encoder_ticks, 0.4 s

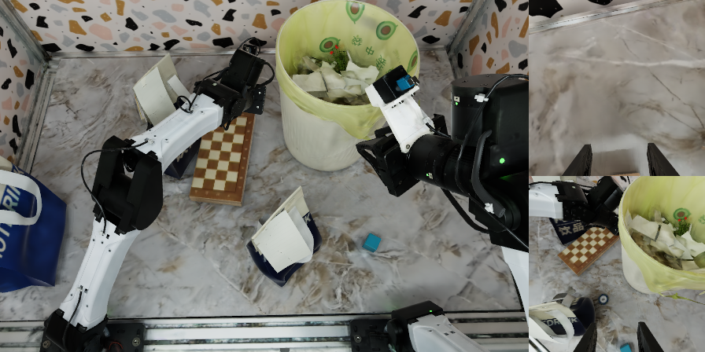R joints 14 64 89 -69 -15 -14, 251 -197 362, 61 43 -66, 57 -82 0, 34. L joints -33 147 127 -31 -13 -15, 563 -4 61, 64 -13 -76, -21 -98 -1, 45. Camera -21 -40 843, 42 0 -91, -2 -100 -1
2206,2774,3062,1263,1875,1887,34,1676,3722,3488,1696,1895,1877,45

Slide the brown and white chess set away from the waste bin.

2206,2774,3062,1263,1875,1887,34,1697,3781,3575,1646,1898,1868,46
